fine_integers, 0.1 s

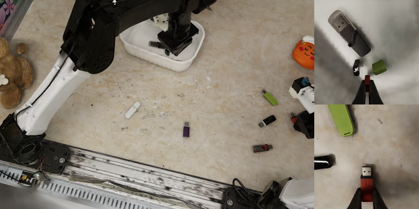R 249 -385 18, 16 13 -98, 58 -82 -1, 16. L 398 0 31, 0 -1 -100, 79 -61 0, 6. Camera -90 -55 733, 39 9 -92, 24 -97 0
24860,-38485,1787,-29130,-9233,-2902,1578,39773,0,3128,28102,13887,-140,599

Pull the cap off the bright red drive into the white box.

24852,-38498,1780,-29137,-9230,-2891,0,39841,-72,3270,28064,13832,-130,0
